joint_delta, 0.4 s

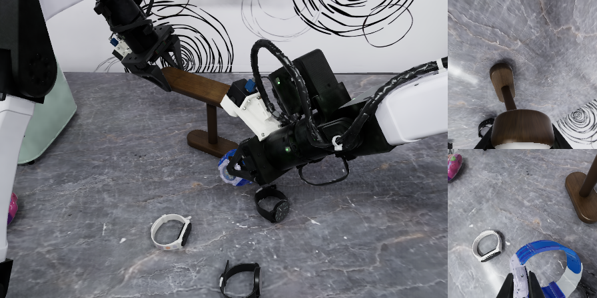R joints 43 82 42 -4 -16 4, 250 -12 120, 33 66 -67, 76 -61 -23, 15. L joints -14 134 130 -72 24 -72, 477 123 149, 11 -45 -89, 81 -48 34, 46. Camera -198 -20 541, 76 5 -65, 5 -100 -2

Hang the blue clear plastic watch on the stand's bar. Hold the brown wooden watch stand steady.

R478411413658570696494 L500500500500500500494
